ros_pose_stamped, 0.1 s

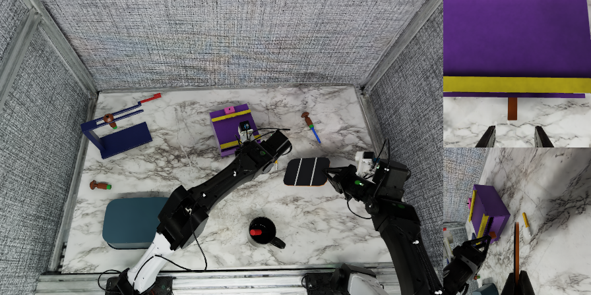R 315 -277 152, 67 47 -58, -35 -49 -80, 4. L 416 -40 82, 56 14 -82, 26 -97 1, 35. Camera 32 49 914, 44 -1 -90, -2 -100 0
right_pose: {position: {x: 0.3147, y: -0.2771, z: 0.1519}, orientation: {x: -0.827, y: 0.326, z: -0.253, w: 0.383}}
right_gripper: {position: 0.0038}
left_pose: {position: {x: 0.4158, y: -0.0405, z: 0.0817}, orientation: {x: -0.945, y: -0.125, z: -0.299, w: 0.035}}
left_gripper: {position: 0.0350}

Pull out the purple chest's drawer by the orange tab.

right_pose: {position: {x: 0.3148, y: -0.2771, z: 0.1520}, orientation: {x: -0.827, y: 0.326, z: -0.253, w: 0.383}}
right_gripper: {position: 0.0000}
left_pose: {position: {x: 0.4149, y: -0.0400, z: 0.0786}, orientation: {x: -0.946, y: -0.122, z: -0.296, w: 0.038}}
left_gripper: {position: 0.0356}
